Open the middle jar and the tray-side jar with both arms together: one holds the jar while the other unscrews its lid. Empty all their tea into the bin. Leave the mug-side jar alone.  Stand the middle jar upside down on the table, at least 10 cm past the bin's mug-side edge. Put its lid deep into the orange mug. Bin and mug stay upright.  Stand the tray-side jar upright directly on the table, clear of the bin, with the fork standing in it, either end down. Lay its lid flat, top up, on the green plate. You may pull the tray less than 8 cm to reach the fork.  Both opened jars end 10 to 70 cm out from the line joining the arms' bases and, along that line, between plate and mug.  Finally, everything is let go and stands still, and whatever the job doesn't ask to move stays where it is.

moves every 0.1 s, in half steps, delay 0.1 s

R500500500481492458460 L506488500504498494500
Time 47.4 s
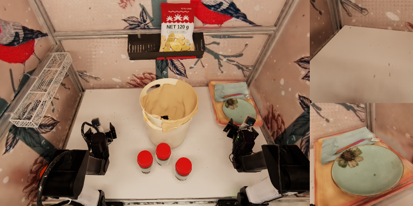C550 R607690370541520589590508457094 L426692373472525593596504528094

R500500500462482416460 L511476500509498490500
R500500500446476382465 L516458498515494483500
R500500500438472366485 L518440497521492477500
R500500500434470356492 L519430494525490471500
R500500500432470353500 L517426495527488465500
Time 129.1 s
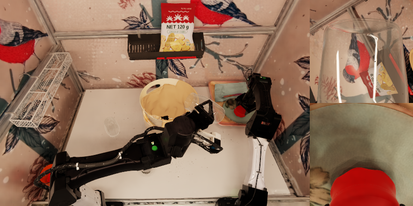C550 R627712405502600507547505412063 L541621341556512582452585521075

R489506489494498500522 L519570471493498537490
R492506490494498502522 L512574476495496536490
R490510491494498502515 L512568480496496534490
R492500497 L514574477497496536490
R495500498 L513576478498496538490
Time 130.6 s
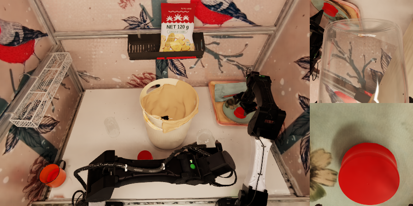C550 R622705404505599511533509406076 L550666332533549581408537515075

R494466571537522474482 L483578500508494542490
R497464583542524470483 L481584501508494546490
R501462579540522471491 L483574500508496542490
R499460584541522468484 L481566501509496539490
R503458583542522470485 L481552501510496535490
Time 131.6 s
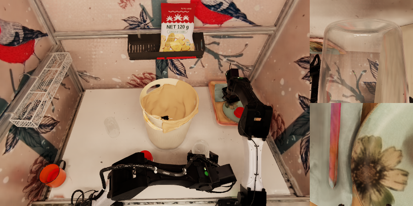C550 R613704423530588536522530407034 L548689333513554583401506512075

R511490539519514484500 L486510497507500517490
R508496536516512485500 L486510497507500517490
R511498532514510488500 L486510497507500517490
R513496533514510488495 L486508497506500515490
R514492535516510487495 L488504496505500513490
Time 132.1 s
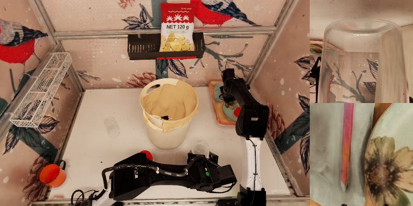C550 R611705426535585539521533408031 L548690333512554583401503512075

R512492536516510487500 L488502496505500513490
R512492530514508488500 L488502496505500513490
R512492525513508490500 L488502496505500513490
R515490522512508491500 L490502497504500511490
R516492519510508492500 L491502499503500507490
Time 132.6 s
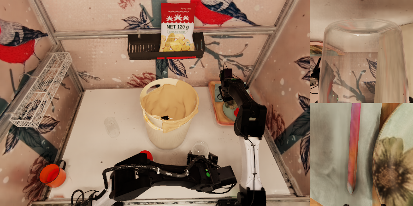C550 R611704429538583541520536409029 L547690332510553584401500512075

R516494517508506493500 L496500501
R516494517508506493500
R512496514507504495500
R508496510505504496500
R505494507
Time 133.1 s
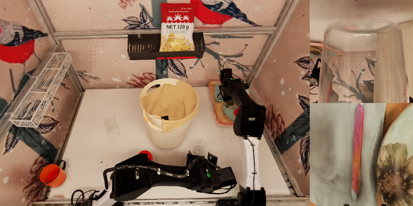C550 R612704430541581542519538409029 L546690332509553585401498511075

R503494503
hold
hold
hold
R491504473495502509500
R483506447488504518500
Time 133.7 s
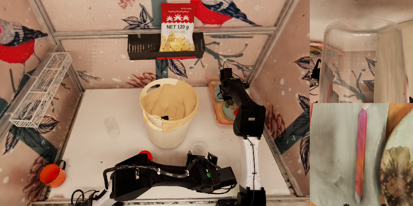C550 R613704431542580543518539410029 L546690332509552585401498511075

R474506420482504525504
R468482409482506531500
R468456414489506532500
R465452413490508534500
R462466405486508536500
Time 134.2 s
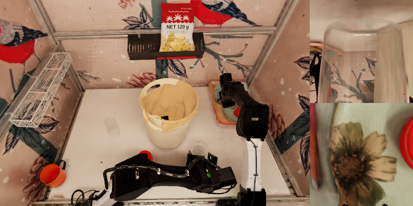C550 R608708416532590530510528405031 L546690332509553585401498512075

R464480405482508535500
R466486399480508536506
R469486396479508539506
R471482395481510538500
R470486398480510536500
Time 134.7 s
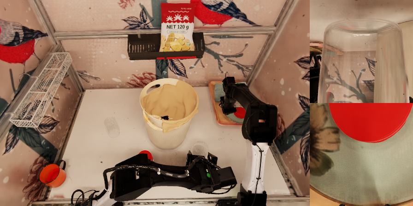C550 R603709400517597517501517402037 L546690332509553585401498512075

R468490405483508533500
R472494419486506529500
R478504435490506523500
R484508455494504517500
R488508466497504514500
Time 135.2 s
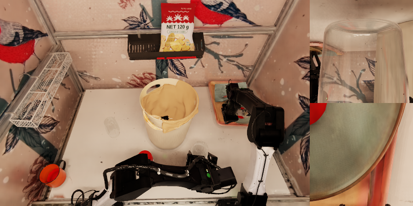C550 R599714387505600507496507400037 L546690332509553585401498512075

R491498478500502511500
R494494485504502509500
R496494489503502507500
R497498486501502508500
R497498486501502508500
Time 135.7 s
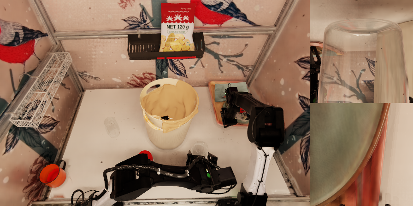C550 R598717386504600507496508400037 L546690332509553585401498512075

R496498484501502508500
R497502482499502509500
R498500484499502507500
R499496486499502507500
R498496484499502507500
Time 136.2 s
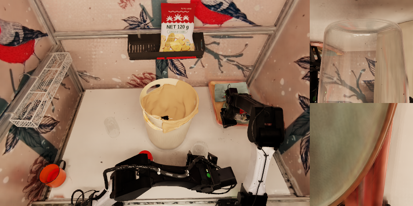C550 R598718387504600509496509400037 L546690332509553585401498512075

R497496482497502508491
R496496480497502508491
R496494480497502508482
R496494480497502508482
R498492484499502507485
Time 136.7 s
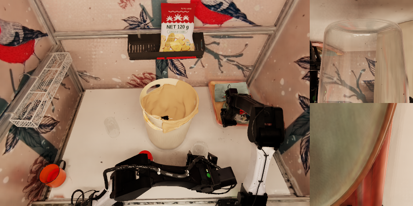C550 R598719385502600508495508400015 L546690332509553585401498512075

R498492490500500504489
R498492490499500503494
R498494490496500501494
R498494490496500501494
R499494492
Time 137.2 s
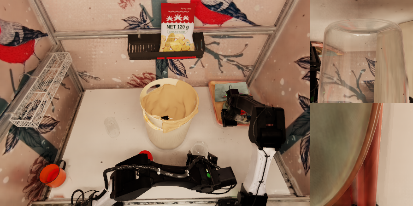C550 R598719385501600509494509401014 L546690332509553585401498512075

R499494492
R499494492
R497496493
R498498494
R499500496
hold
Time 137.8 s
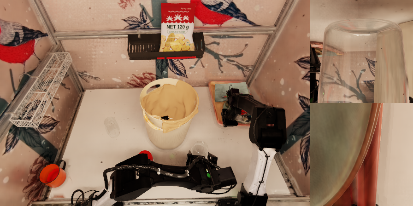C550 R598718385501600509495509401014 L546690332509553585401498512075

hold
hold
hold
hold
hold
R499504498
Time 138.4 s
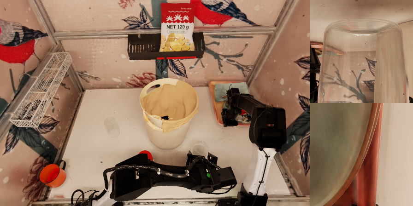C550 R598718385501600508495508400014 L546690332509553585401498512075

R499504498
hold
R496504489
R493504481
R487504462
R481504447
R477504438
R477504436
R477506449
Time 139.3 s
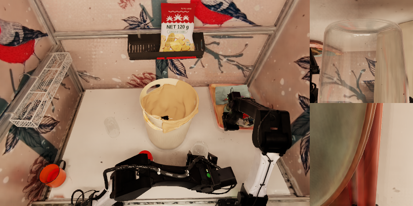C550 R597717375501600508494508400014 L546690332509553585401498512075

R479508459
R487508479
R492510490
R494510496502498499521
R494510496502498499521
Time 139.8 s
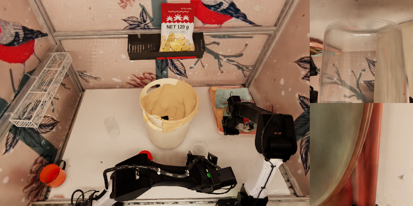C550 R595717370500600507493507400019 L546690332509553585401498512075

R494508502504498499514
R499502518509498496500
R499500520509498496500
R499500520509498496500
R503474518509498496500
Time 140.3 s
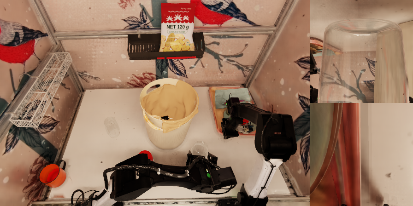C550 R593718368499600504494504400033 L546690332509553585401498512075

R504450516507500497500
R512424525506498493500
R518408540506496489500
R526428561505492481500
R535456566500488474500
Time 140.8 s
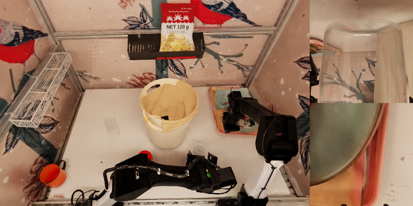C550 R595705376502599512494512401033 L546690332509553585401498512075

R538488562495486472500
R541514565492486469500
R543522565491486467500
R545514575495484465500
R537510556496488474500
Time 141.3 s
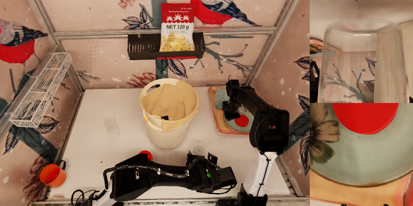C550 R600703391517597515503515401033 L546690332509553585401498512075

R540510557495488472500
R542512561494488470500
R545514581497486467500
R536516557495488472500
R535516549494488474495
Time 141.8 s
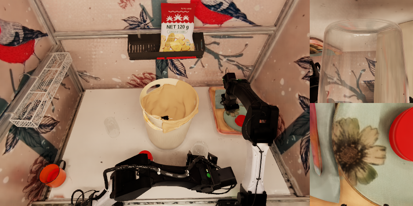C550 R606702406530593520512518402033 L546690332509553585401498512075

R534514542494488474495
R535514549497490475500
R532518541495490476500
R527520535492492480500
R523520525493494483500
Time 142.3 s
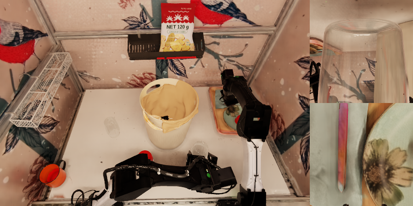C550 R610701414538590523518517403030 L546690332509553585401498512075

R519520520492494486500
R519520514492494486500
R518518519495496487500
R517522517495496487500
R518522519495496487500
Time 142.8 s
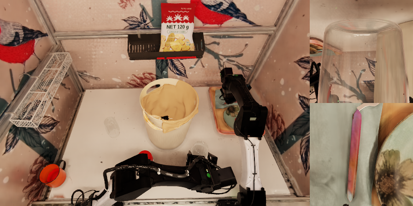C550 R612701418542588524521516404030 L546690332509553585401498512075

R516524513493496488500
R512522508494496490500
R512522502493498492500
R509522501493498492500
R510522503493498492500
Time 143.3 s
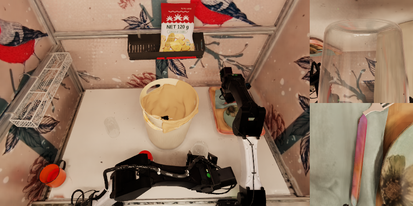C550 R612701419543587524522516404030 L546690332509553585401498512075

R510524503493498494500
R507522501493500494500
R506514498
hold
R502494499
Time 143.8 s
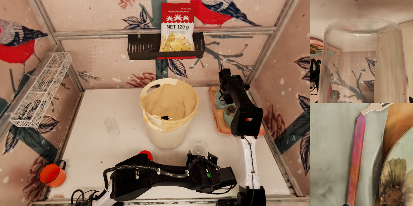C550 R613705419546586521523511403030 L546690332509553585401498512075

R501494502
R499494503
R499494503
hold
hold
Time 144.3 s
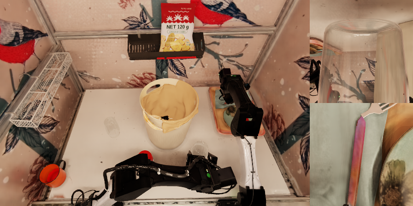C550 R614704419546586522523512403030 L546690332509553585401498512075

hold
R505510507503502501500 L500504500
R513518512507506501500 L500510500
R522530523512512502500 L500518500
R532544530514516503500 L498526501
R534554532512516504500 L497532499
R539552527512516504500 L495538498
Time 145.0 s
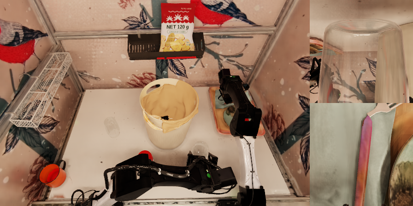C550 R614709423546585524521516403030 L547692332509552585401499512075

R539538521510514504500 L493542499
R535530516510512503500 L494542500
R527524515510508503500 L494538500
R522528511505506502500 L496534500
R520528507503504503500 L496526500
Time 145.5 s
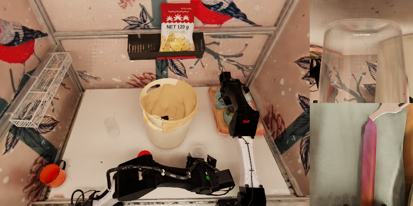C550 R618714425547585524516519403030 L547697332509553585401499512075

R520524507503504503500 L496522500
R519522503503504503500 L493518499
R518522501 L491516499
R517522500501504504491 L491516499501500504520
R514520497500504504491 L491514499501500504520
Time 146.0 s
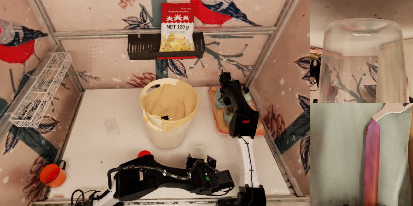C550 R619715427549583526516521403026 L547698332510552585401500512080

R511518496499504507483 L491514499501500504514
R509518496499502507485 L491512499
R507518497500502506489 L494506500
R505516496498502505490
R502514495497502503495
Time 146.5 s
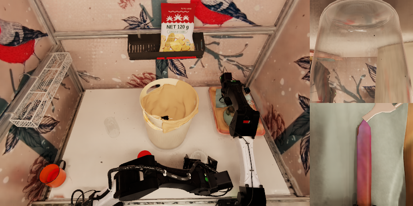C550 R620716427548584526515522404012 L546700332509553585401499512093

R502512495497500503495
R499498486496500501495 L498486490
R496482478 L497474477
R493458473 L495452461
R490436465 L496430448
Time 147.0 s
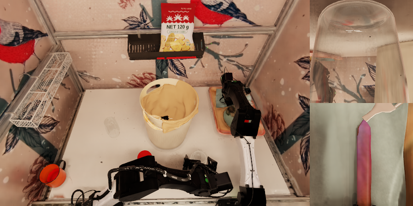C550 R621716426547584526514522404012 L546700330508552585401495512093

R490416463 L496412448500498494500
R488394466 L493404451499496492500
R490388476506500500490 L488412464499494492500
R493386488512500497490 L486420475501494491500
R495402498513500495490 L485438489501494491500
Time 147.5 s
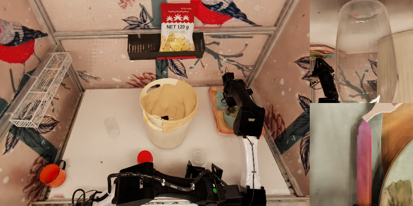C550 R620710419545587520513515402012 L547691320509552585401495514093

R497418503513500495490 L488450496499496492500
R498428505513500495490 L493454499500496489500
R497430508513500495490 L497452499500496489500
R497430510513500495490 L497452499499498487500
R497428510515500494490 L500452500499498487500
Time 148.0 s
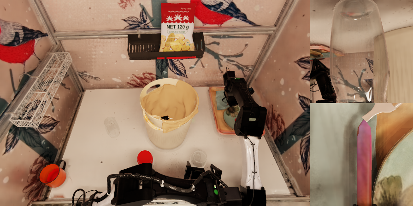C550 R619709417545587519513515402012 L545690320507552585401493512093

R498428512515498494490 L500460500500498489500
R499436513513500495490 L502474499500498494500
R501462508509500494490 L502492499
R503494503 L499504498
R503516497 L499508498
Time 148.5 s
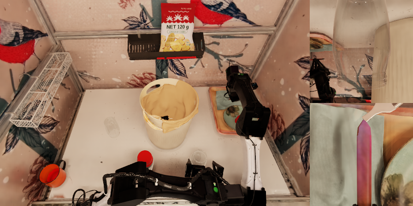C550 R620698419546585526513522403012 L545684320509552585401499511093

R499516498 L500508500
R499510503 L500508500
R499510503 L500506500
R498510501 L500506500
R498510501 L500506500
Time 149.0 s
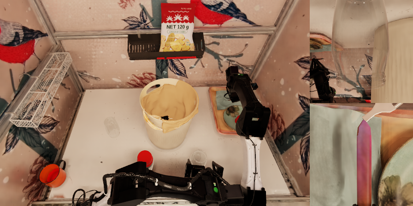C550 R620699419547585525513521403012 L545684320509552585401498511093

R498510501 L500506500
R498508501 L500506500
R498506501 L500506500
R498506501 L500506500
R488484492504500509490 L491496499493504494500
R481462484509500516490 L481486497487506488500
R470436473514500525490 L473472496480508482500
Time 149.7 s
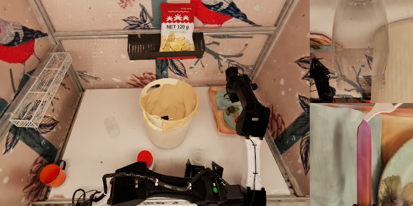C550 R620701417546586523513519403012 L543686320509553584401498512093

R463398472525500531490 L476448494476512473500
R463380478532502532490 L480444497475512471500
R462384474533502534490 L478452498474512474500
R458402471529502536490 L479462496473512476500
R455418462524500538490 L478468494471514477500
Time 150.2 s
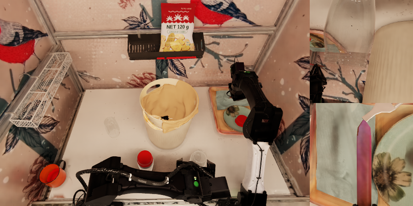C550 R613684411533588534509533406012 L536677319521561576402514516093

R466442475518500529490 L487476494478512483500
R467440470520500529490 L487474494479512480500
R466434464521500530490 L485474495478512477500
R459426452522498534490 L476472494475512475500
R470428467522500528490 L486470497480510478500
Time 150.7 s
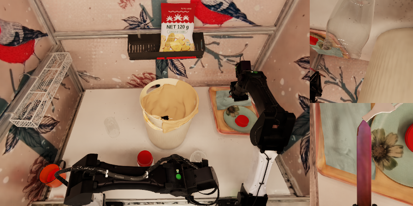C550 R606676403519589541503541409012 L530673319531568567405526517093

R471430464523500530490 L490472496480510476500
R466436458522498532490 L488482496479512474500
R460440443519498536490 L478486500476512473500
R468444459518498529490 L488480498481510475500
R465440460520496529490 L495476498483510473500
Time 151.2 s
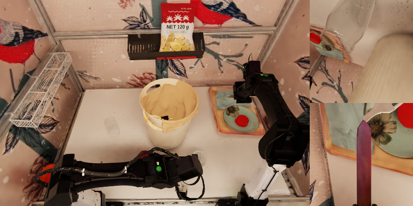C550 R600665393506587549496549413012 L524670320541570559409539516093

R460446454519496531490 L495484498480510471500
R452450439519494536490 L483490505477510468500
R463452457518496529490 L492486501483508473500
R458450459518494529490 L496480500483510468500
R451456457517492532490 L497480497482512466500
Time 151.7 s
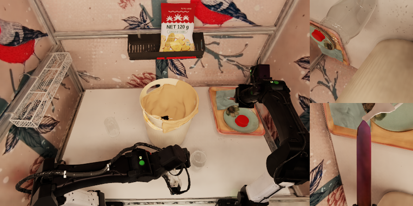C550 R594658383495583556491555417012 L520669321550570551415552512093

R439464445514488535490 L486484503480510465500
R427460441513484538490 L484478504480510461500
R418458445514482540490 L489474500479512459500
R414464446512480540490 L490476497479512459500
R431474463508482531490 L503474492485512467500
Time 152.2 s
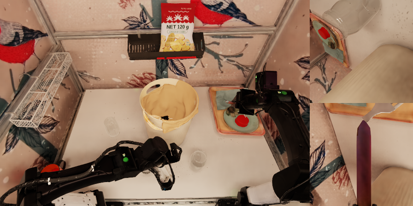C550 R584654371477578558485557419012 L512670324561567543425566504093

R431474461506480532490 L503474492484514465500
R426476456504480533490 L499476496481512464500
R414478442504476537490 L486478501478510461500
R433474456504480531490 L498474494485510467500
R436470452504480531490 L500470489484514465500
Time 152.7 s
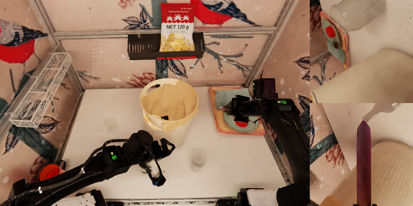C550 R572653363461573556485554418012 L507670326569562537435576496093

R432474448503478533490 L497472493483514462500
R421478431500474537490 L485474500480510461500
R419474422499474539490 L483472496481512458500
R423470421499472539490 L486466493480516456500
R428474421497472540490 L486466493480516456500
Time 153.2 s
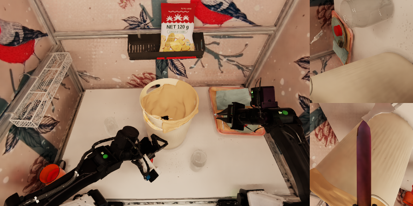C550 R561651352444566550486551415012 L501670329579553531448585486093

R430476416494472539490 L486466491480518456500
R432478415492472540490 L487466488483518457500
R438476419491472538490 L488466487484518459500
R451478438493478531490 L496466484488518466500
R460480447494480528490 L498466484492518469500
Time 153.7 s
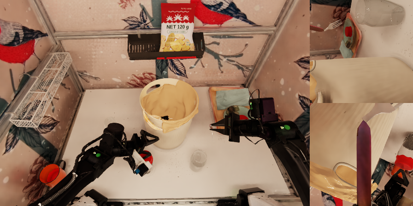C550 R552650339428557540488546412012 L495668331588541525465590475093

R465482449495480526490 L499470486493516473500
R467482451495480526490 L495476487494514474500
R470480456496482523490 L496478489496512478500
R472480462497484520490 L497478488496512480500
R475482465497486519490 L498478490498510484500
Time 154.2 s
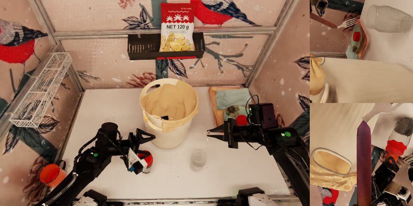C550 R548650332422553533490542410012 L494667331592532521474592471093

R478482468499486518490 L498482490496510484500
R479482470499486518490 L496484491497510486500
R479482470499486518490 L496486491497510486500
R480482471499486518490 L496488491497510486500
R482482477500488515490 L500490489497508488500
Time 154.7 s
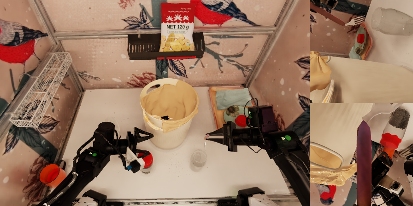C550 R546649329419550530491540409012 L492666332594528519478593470093

R486482482501490514490 L502490488498508490500
R488482486501490513490 L503488490499508492500
R488482486503490512490 L503488490501508493500
R488482487503490512490 L503488490501508493500
R489484489502492510490 L501490493500506496500
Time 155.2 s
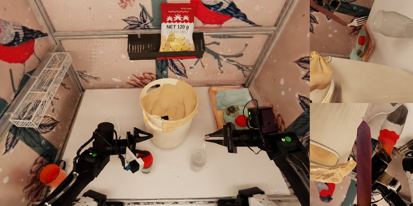C550 R545649328417548528492539408012 L493665331595526518480593469093

R493488492501494508490 L500494494
R496494495501496504490 L500498496
hold
hold
hold
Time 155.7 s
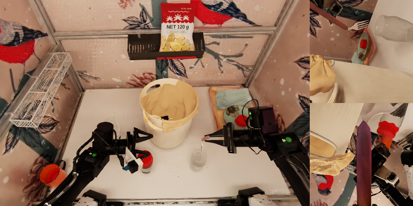C550 R544647326415545526494540408012 L493664330596525516481593469093

hold
R502510499
R504516499
R504526499500502500490
R502528499
R500530500
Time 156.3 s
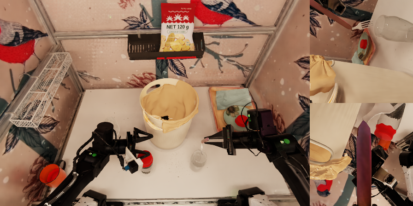C550 R544651325415546525494539408012 L493664330596525516481593470093

R501528504
R501532504
R503538501
R506544498
R507548497
